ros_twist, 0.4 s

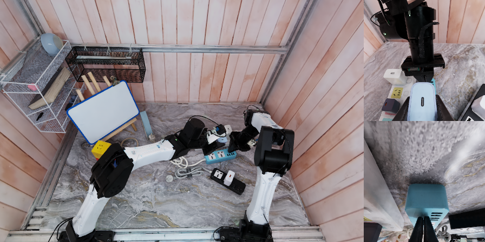R 376 -309 45, -8 40 -91, -97 -23 -2, 0. L 349 -234 165, 27 -88 -40, -96 -23 -14, 27. Camera -115 -43 872, 64 -2 -77, -2 -100 1

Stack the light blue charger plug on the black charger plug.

right_twist: {linear: {x: 0.001, y: -0.003, z: -0.002}, angular: {x: 0.00, y: 0.00, z: 0.00}}
right_gripper: {position: 0.000}
left_twist: {linear: {x: 0.001, y: 0.001, z: 0.003}, angular: {x: -0.01, y: -0.02, z: 0.01}}
left_gripper: {position: 0.012}
